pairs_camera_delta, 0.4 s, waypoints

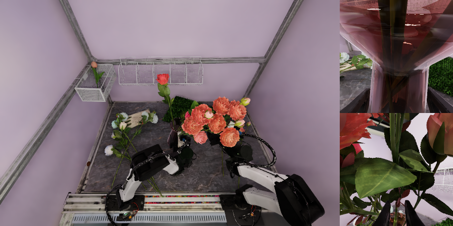R 182 51 666, -67 -74 -1, 60 -55 59, 23. L 46 139 869, -26 -73 64, 97 -18 18, 80. Camera 878, -1 -65 -76

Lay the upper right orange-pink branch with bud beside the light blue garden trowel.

R: position x=-28 y=-38 z=-10 rotation rx=-0.2 ry=-1.3 rz=+1.2 grip=+10 | L: position x=+0 y=+0 z=+0 rotation rx=+0.0 ry=+0.0 rz=+0.0 grip=-41
